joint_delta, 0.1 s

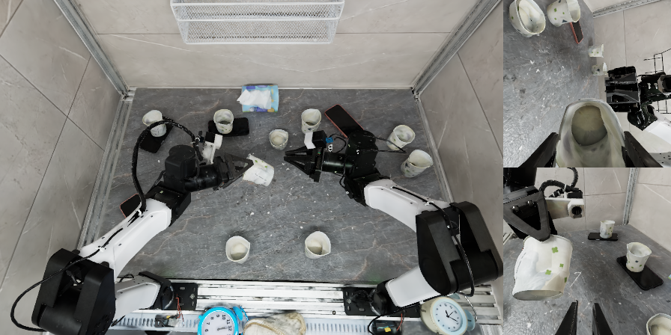R joints 17 100 48 36 -61 -9, 360 -48 182, 20 97 -12, 97 -21 -7, 11. L joints -19 81 41 14 45 -58, 324 75 182, 38 -87 -31, -7 -36 93, 58. Camera 23 36 842, 42 3 -91, 2 -100 -2

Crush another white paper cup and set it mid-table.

R513559492705423591499 L528542502654532343494
